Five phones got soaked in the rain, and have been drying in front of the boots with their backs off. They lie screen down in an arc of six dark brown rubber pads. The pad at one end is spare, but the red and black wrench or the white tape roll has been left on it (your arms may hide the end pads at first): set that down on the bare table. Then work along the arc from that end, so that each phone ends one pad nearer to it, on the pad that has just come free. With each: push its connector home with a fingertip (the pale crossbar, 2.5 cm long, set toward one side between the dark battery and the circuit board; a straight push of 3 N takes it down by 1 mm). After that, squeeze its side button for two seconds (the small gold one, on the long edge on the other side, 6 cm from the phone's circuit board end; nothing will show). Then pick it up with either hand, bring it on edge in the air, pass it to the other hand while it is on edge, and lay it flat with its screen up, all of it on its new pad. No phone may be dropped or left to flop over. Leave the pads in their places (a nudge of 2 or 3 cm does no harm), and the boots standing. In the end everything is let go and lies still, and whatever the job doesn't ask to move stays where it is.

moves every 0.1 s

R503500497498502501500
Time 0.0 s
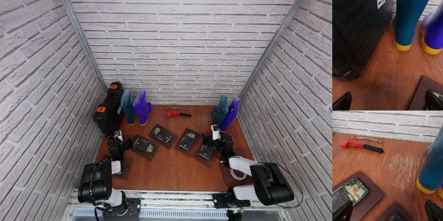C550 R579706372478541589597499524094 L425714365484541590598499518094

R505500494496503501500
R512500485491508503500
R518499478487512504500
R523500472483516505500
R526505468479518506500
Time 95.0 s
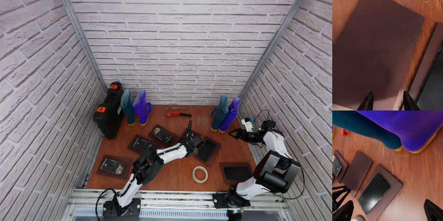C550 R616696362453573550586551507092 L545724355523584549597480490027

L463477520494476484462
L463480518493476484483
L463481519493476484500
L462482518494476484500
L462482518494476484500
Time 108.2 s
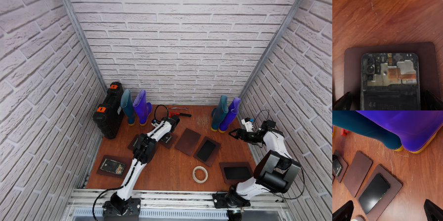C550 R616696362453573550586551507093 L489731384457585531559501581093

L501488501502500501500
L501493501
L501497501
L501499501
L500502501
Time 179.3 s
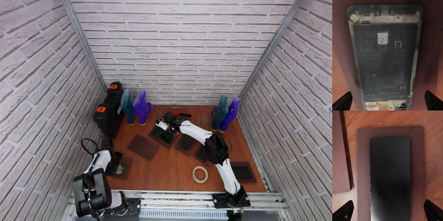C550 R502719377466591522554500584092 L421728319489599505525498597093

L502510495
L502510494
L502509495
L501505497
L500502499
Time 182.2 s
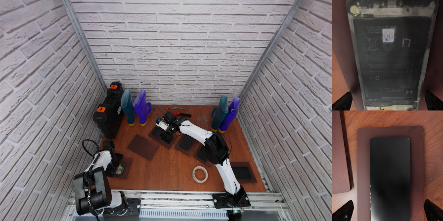C550 R502719377466591522554500584092 L421731318490599502524500597093

L499487503
L498492504
L498496504
L499498504
L499501504
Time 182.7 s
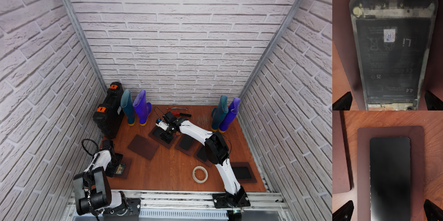C550 R502719377466591522554500584092 L421730318490599502524501597093

L499504504
L500506503
L500505501
L500502502
hold
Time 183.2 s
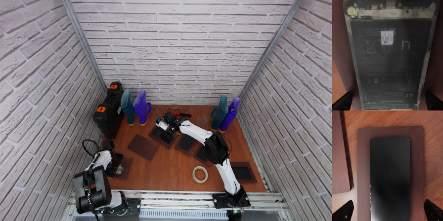C550 R502719377466591522554500584092 L421732318490599503524500597093

hold
hold
hold
L500497500501500499467
L500495500501500499467
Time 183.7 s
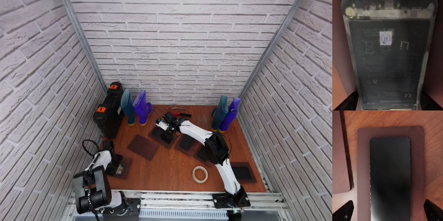C550 R502719377466591522554500584092 L421732318490599503524499597076

L500495500500500499482
L500495499500500500488
L500495499500500500488
L500495499500500500488
L500495499
L500495499
L500495499
L500495500
L500496500
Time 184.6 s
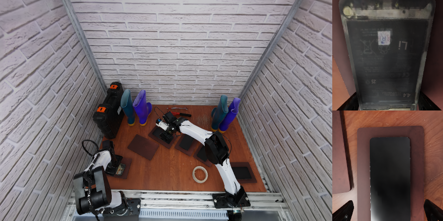C550 R502719377466591522554500584092 L421731318491600502525500597073

L499496502
L498497504
L498498505
L498498506
L498499505
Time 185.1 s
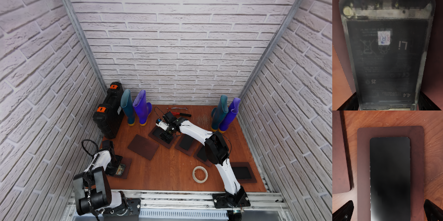C550 R502719377466591522554500584092 L421731317491600502525500597073

L498499505
L498500504
L499500503
hold
hold
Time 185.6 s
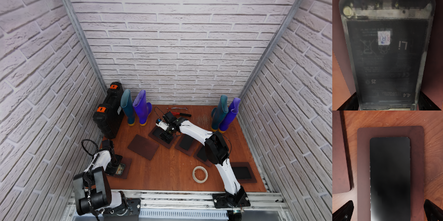C550 R502719377466591522554500584092 L421730318491600503525499597073

hold
hold
hold
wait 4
L500500499499500500522
L500500499499500500522
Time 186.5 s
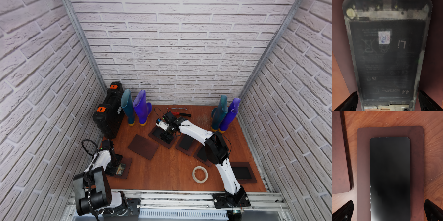C550 R502719377466591522554500584092 L421730318491600503525499597085

L500500499500500500516
hold
hold
L500502498
L501494498
L501487498
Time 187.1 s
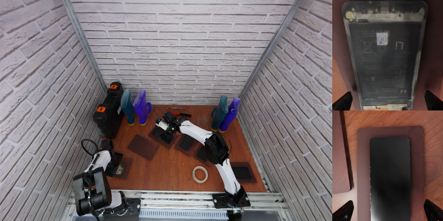C550 R502719377466591522554500584092 L421730319490599504525498597093

L495487500
L491491501
L485498500
L482501499496501499500
L480503501496502498500
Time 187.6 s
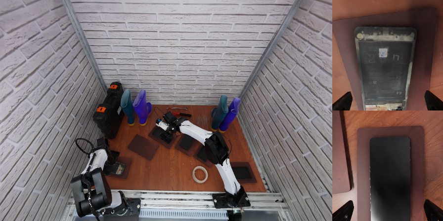C550 R502719377466591522554500584092 L415726321489599506522497598093

L480504502496503498500
L487504500497504498500
L490504500497504498500
L491504501498504498500
L493504502498503498500
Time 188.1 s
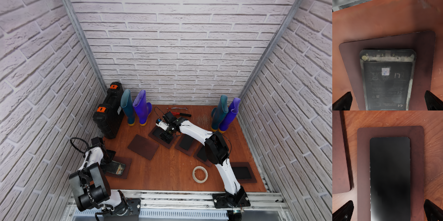C550 R502719377466591522554500584092 L409726321489599504523498597093

L496507501498503498500
L500510500498503498500
L501511500498502498500
L501513499499501498500
L501514498
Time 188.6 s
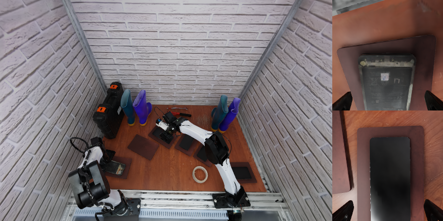C550 R502719377466591522554500584092 L408727322489599504524498597093

L502516497498501498500
L503515495497501497500
L504512495497501497500
L504510495498502497500
L504509495498501497500
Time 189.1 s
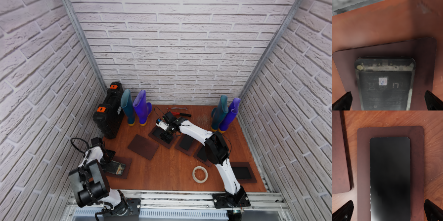C550 R502719377466591522554500584092 L408729323489599505524498597093

L504509494497501497500
L504509494497501497500
L504508495498501497500
L503506496
L502502499
